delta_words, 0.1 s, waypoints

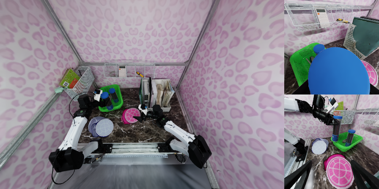R -53 637 334, -95 15 26, 26 1 96, 91. L -327 601 458, 44 36 82, 89 -3 -46, 62. Camera 885, -1 77 64, 100 1 0

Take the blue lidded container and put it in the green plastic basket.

R down 1 tipaway 0 open 1 L left 43 down 5 away 49 tipaway 2 ccw 14 tipleft 1 close 42
